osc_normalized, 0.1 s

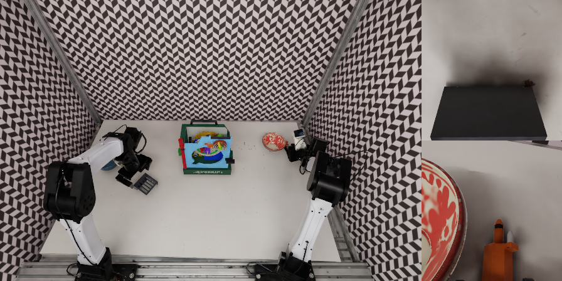R 544 -442 32, 83 24 -50, 28 -96 1, 35. L 353 254 66, 1 -4 -100, 86 -50 2, 93. Camera -109 -52 870, 64 0 -77, 0 -100 0

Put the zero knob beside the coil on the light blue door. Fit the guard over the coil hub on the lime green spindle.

[0.006, 0.001, -0.008, 0.000, 0.000, 0.000, 0.25, -0.004, -0.001, -0.019, 0.002, 0.005, 0.000, -0.99]
